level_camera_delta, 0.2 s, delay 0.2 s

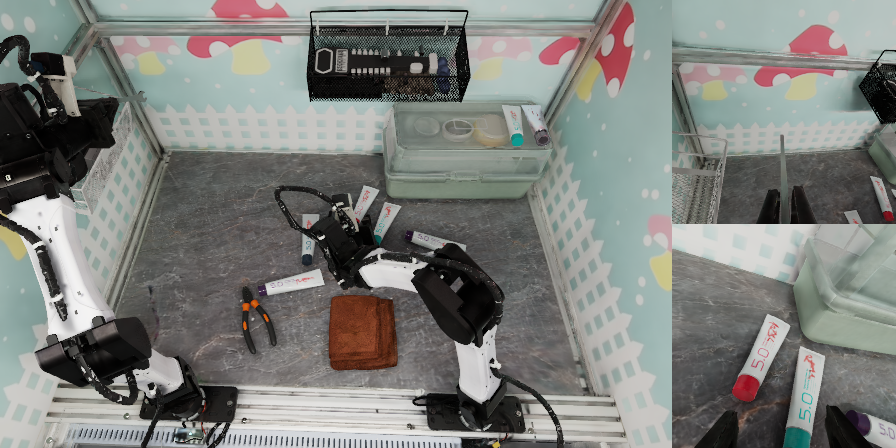R 53 855 583, 22 40 89, 93 -35 -7, 54. L -399 486 578, 20 25 95, 98 -15 -17, 3. Camera 970, 0 83 56, 100 0 0

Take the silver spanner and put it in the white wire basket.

R495518504495511502500 L430514511498479502497
